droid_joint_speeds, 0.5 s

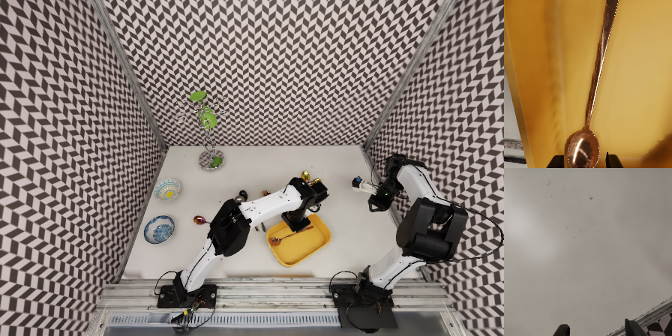R joints -20 98 79 -70 0 -70, 293 -409 116, 0 -1 -100, 77 -64 0, 35. L joints -60 130 118 -78 0 -1, 222 -76 93, 0 0 -100, -86 -52 0, 25. Camera -120 73 871, 63 0 -78, 0 -100 -1

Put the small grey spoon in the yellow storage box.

[0.00, 0.00, 0.00, 0.00, 0.00, 0.00, 0.63, 0.30, -0.22, -0.43, 0.28, 0.02, -1.31, 0.73]
